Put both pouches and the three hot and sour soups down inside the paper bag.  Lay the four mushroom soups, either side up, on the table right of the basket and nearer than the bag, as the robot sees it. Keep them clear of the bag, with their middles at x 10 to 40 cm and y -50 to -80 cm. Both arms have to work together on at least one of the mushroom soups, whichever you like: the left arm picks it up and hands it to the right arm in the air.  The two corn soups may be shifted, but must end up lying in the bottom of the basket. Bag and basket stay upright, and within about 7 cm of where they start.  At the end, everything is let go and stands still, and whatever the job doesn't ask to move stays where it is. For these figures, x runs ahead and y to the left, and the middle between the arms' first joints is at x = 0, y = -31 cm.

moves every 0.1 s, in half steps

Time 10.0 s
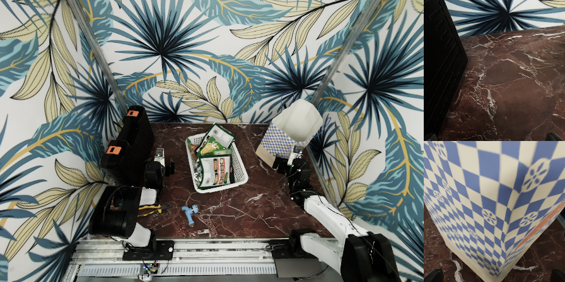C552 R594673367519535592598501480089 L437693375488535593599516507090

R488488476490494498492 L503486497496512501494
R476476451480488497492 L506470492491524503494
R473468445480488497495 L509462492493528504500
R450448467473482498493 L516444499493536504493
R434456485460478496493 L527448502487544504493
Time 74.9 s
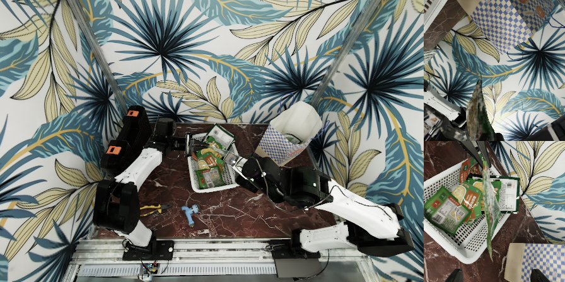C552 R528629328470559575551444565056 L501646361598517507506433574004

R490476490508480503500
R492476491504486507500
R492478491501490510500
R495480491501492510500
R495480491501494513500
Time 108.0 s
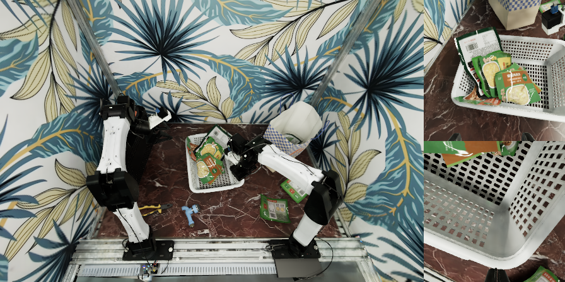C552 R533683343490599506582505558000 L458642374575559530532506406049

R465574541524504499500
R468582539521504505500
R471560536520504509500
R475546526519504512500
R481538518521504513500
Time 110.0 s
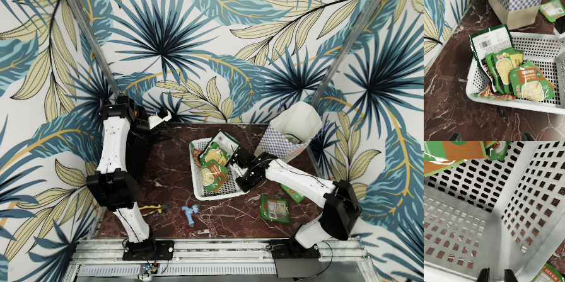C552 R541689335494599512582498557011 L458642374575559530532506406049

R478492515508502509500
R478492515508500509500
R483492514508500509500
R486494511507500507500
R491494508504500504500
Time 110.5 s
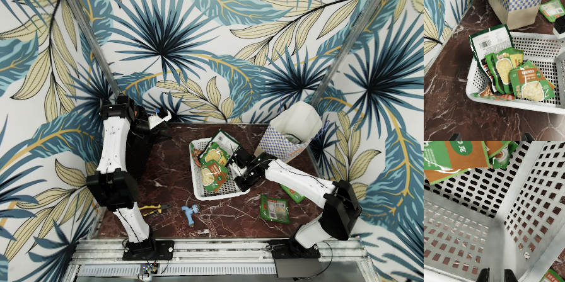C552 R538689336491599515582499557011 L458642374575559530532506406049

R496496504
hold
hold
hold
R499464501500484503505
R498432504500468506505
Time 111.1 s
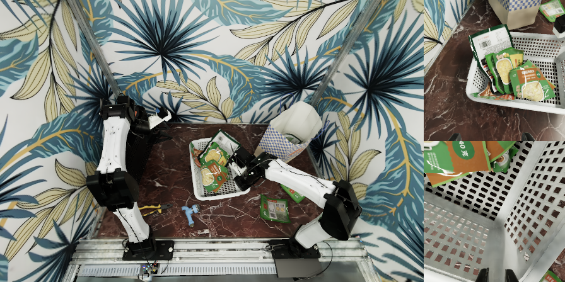C552 R538687337490598515581499559014 L458642374575559530532506406049

R495418518500454508509
R498424527498446507506
R498448538496442504509
R493472545491438503507
R487496553490436501510
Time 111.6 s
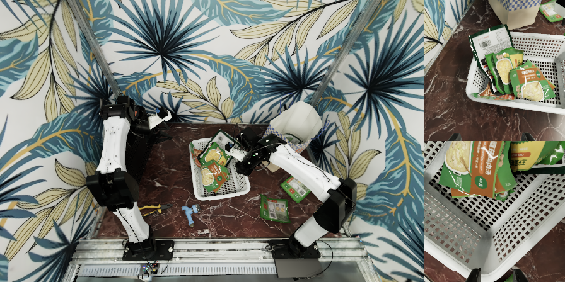C552 R535672348478596515561501579028 L458642374575559530532506406049

R487506556490436504506
R484510556491434505508
R484512556491434508506
R483518549493434510500
R486526541491434511500
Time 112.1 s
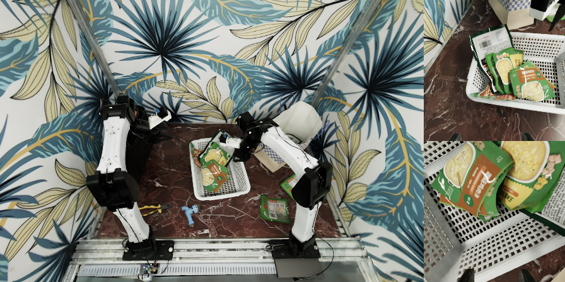C552 R531672364471595507530503595037 L458642374575559530532506406049

R488540525488436511500
R490544512486440511500
R493542498486452508500
R493538487484462507500
R496534482486470505500
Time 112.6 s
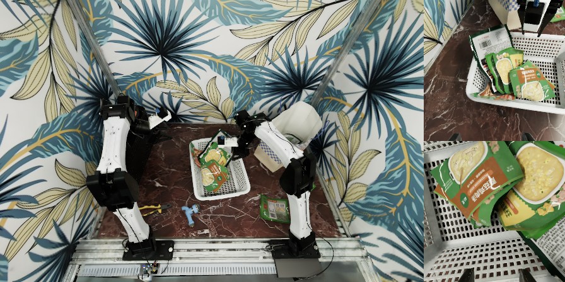C552 R529679369467594495501506600037 L458642374575559530532506406049

R498532483486474505500
R499532484484480504500
R499532484486482502500
R500530486486484502500
R502530484486484502500
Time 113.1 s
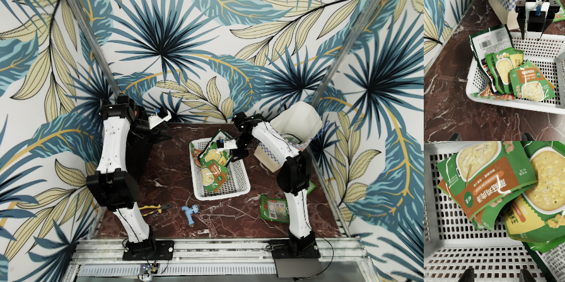C552 R528682368467594489489507599037 L458642374575559530532506406049

R502528484486486502500
R502524484486490502500
R503518486486494502500
R503514486487498504500
R503512486487498504500
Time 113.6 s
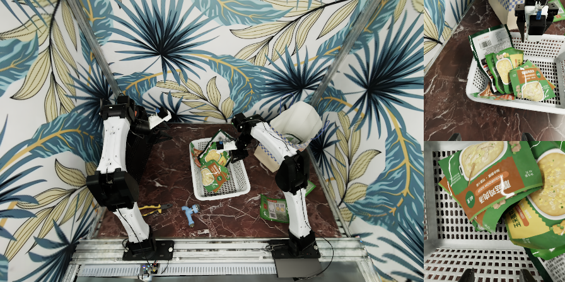C552 R528684368467594487485508599037 L458642374575559530532506406049

R503512486487498501500
R505514487487498501500
R506514489489500500500
R505510490492500500500
R502502493
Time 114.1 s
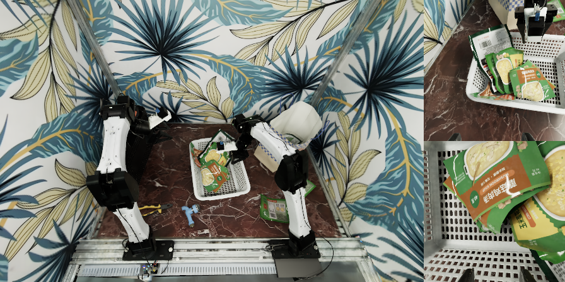C552 R529685367467593483485513598037 L458642374575559530532506406049

R500500494
hold
hold
hold
hold
R496510493512502492500
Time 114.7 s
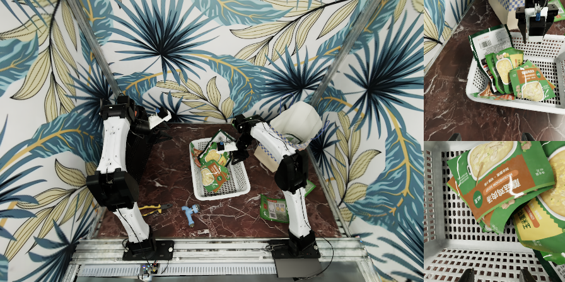C552 R529686366467593482484514598037 L458642374575559530532506406049

R496520484523506481500
R496526479535508473500
R489508488549510470500
R486504511550510480500
R489514529544512486500
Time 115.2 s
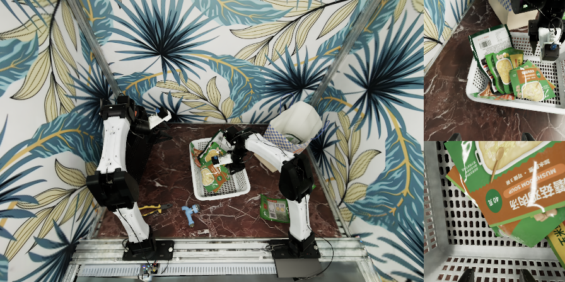C552 R527695357483598491485506599037 L458642374575559530532506406049

R492532538531512492500
R493540537524510496500
R489540532518508499500
R489542527516506499500
R488538522513504499500
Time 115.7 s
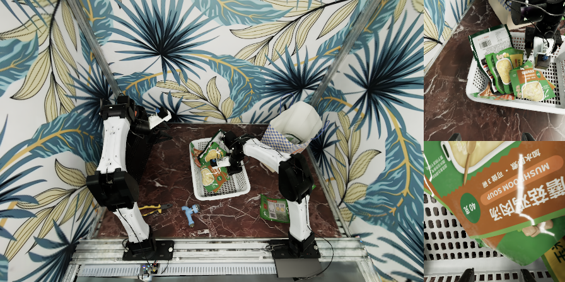C552 R527702361484599500489498599037 L458642374575559530532506406049

R491530517510504499500
R491522514510504499500
R494514511510504499500
R494510508509502497500
R497508500506502497500
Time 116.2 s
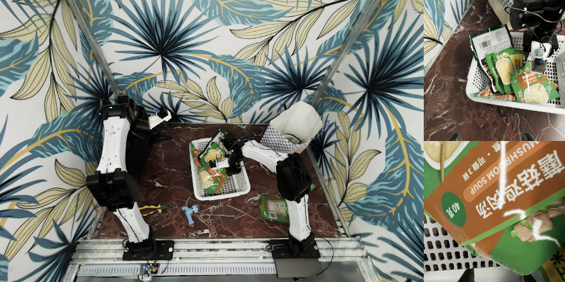C552 R526705362484599502489497599037 L458642374575559530532506406049

R499506493506502497500
R502508487506502497500
R502504484506502497500
R497492491510504499500
R496482496513504502500
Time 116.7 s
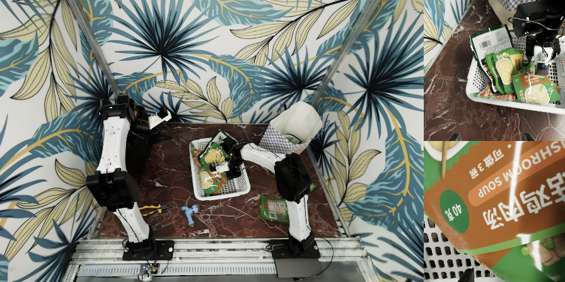C552 R527710358486599499489500599037 L458642374575559530532506406049

R497478494513504502500
R499474496513504502500
R497474503513502502500
R496474507513502502500
R495474510513502502500
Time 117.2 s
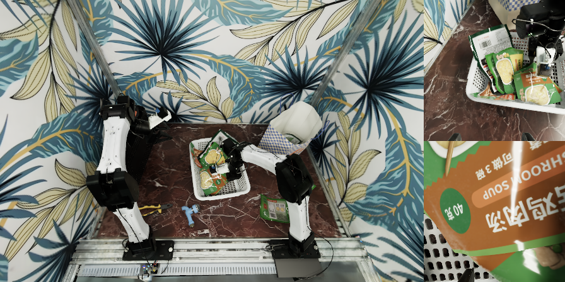C552 R527710356486599499489500599037 L458642374575559530532506406049

R495474510513502502500
R495474510513502502500
R497478508511502503500
R498486507508502503500
R501496504
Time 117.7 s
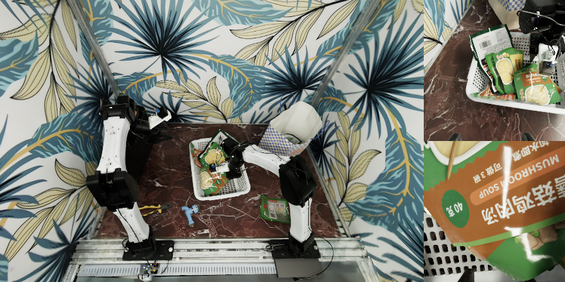C552 R526706357485599504490494599037 L458642374575559530532506406049

hold
hold
hold
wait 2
R494500500489494500500
R489498500479490501500
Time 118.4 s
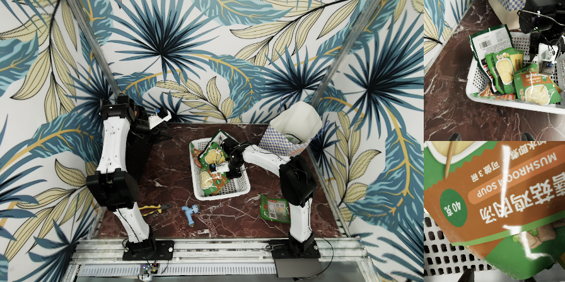C552 R526705358485599504490494599037 L458642374575559530532506406049

R487500501480490502500
R486510491472486502500
R493516481465484500500
R492514486467484501500
R498516483470486501500
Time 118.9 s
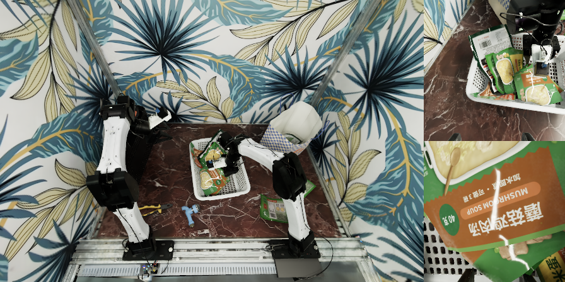C552 R522704360483598493483504599037 L458642374575559530532506406049

R501520477470486501500
R501520477476490501500
R501520480479492501500
R503518480483494500500
R502516484486496500500
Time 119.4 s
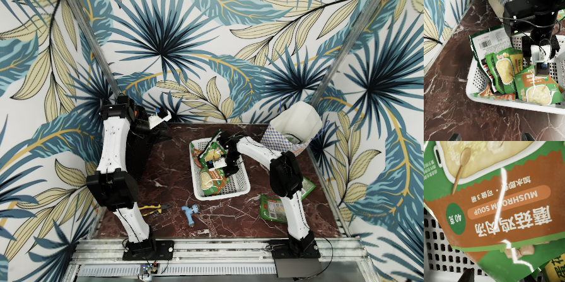C552 R522704358484598486480510597037 L458642374575559530532506406049

R500516489487496501500
R500516489487496501500
R500516492489498500500
R500512492492498500500
R499506493
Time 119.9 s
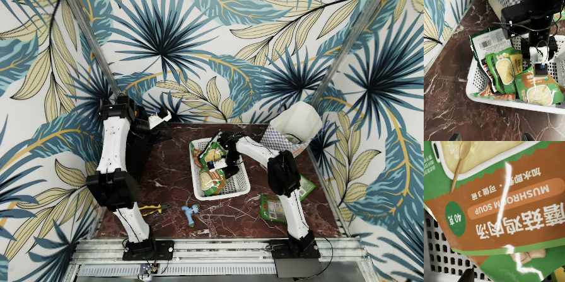C552 R523707357484597481479516596037 L458642374575559530532506406049

hold
R497496500
R499496501
R499496501
R499496501
R499496501
R499496501
R499496501
R499496501
R499496501
R499496501
R499496501
R499496501
hold
R497502500
R496508498
R496508498
R496508498
R496508498
R497508500
R499508499
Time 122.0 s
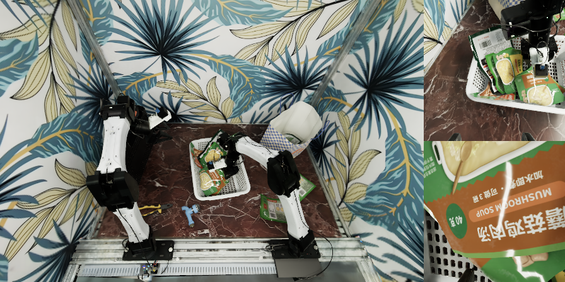C552 R522707357483597481478516596037 L458642374575559530532506406049

R500506497500500500463
R500504497500500500463
R501494499499500499483
R501488510501500499488
R506462521503500500489
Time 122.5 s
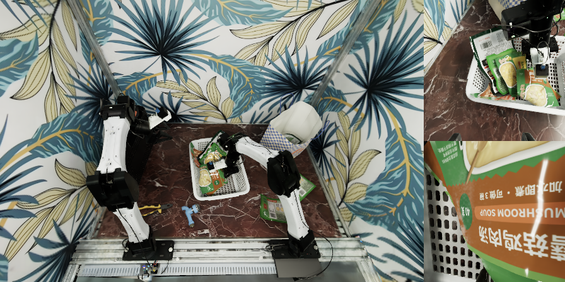C552 R522706357483596479478517596011 L458642374575559530532506406049

R512438536503500500489
R517414542507504502490
R525406535506508500492
R536398518508514500494
R537384507513520502495
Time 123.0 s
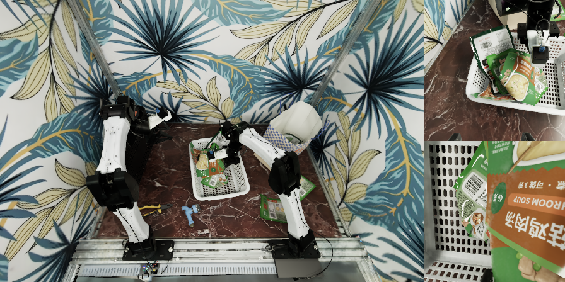C552 R522692363479597486481510598006 L458642374575559530532506406049

R534366501520526503500
R531340507528530509500
R525370509525524509496
R522416509517516503496
R521464508507510499496
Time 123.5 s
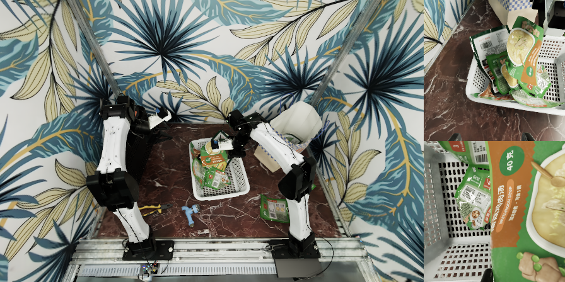C552 R524672362473596499491498600005 L458642374575559530532506406049

R520490509502508496496
R519492512502506496496
R518492510503506494496
R515492510503504497496
R510496510
